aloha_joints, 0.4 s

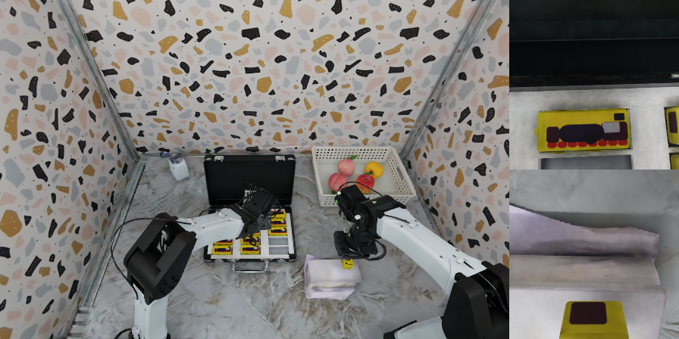R joints 20 83 63 -67 -1 19, 235 -213 114, 4 2 -100, 4 -100 -2, 24. L joints -40 110 71 -19 -24 -33, 395 61 66, 63 0 -77, 1 -100 1, 82. Camera -126 47 873, 67 0 -74, 1 -100 0
[-0.703, 1.928, 1.243, -0.333, -0.418, -0.582, 0.87, 0.357, 1.456, 1.100, -1.168, -0.021, 0.324, 0.26]

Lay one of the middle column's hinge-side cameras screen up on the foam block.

[-0.699, 1.943, 1.250, -0.337, -0.434, -0.574, 0.86, 0.353, 1.453, 1.088, -1.201, -0.023, 0.322, 0.15]
